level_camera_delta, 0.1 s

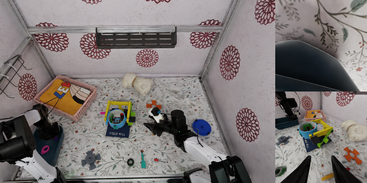R 57 745 425, -77 38 51, 55 -1 84, 50. L -488 880 398, 0 100 2, 85 -1 52, 13. Camera 900, 0 76 65, 100 0 0

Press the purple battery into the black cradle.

R500500500500500500501 L504467498498501500487
